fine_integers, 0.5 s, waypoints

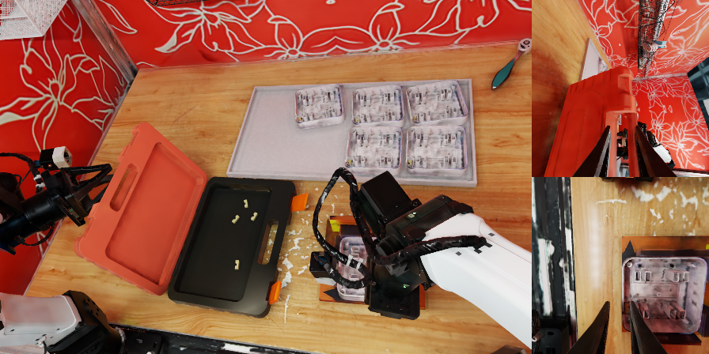R 131 -149 53, -2 33 -94, 100 1 -2, 27. L 250 309 195, 70 -71 -13, -1 -19 98, 32. Camera -92 -191 705, 53 32 -79, 19 -95 -26
13105,-14883,5315,-20217,-20415,-3186,2716,25030,30928,19471,16633,5454,6846,3177

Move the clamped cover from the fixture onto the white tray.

13528,-13306,5860,-18501,-19530,-5369,2817,25030,30954,19464,16620,5473,6842,3232
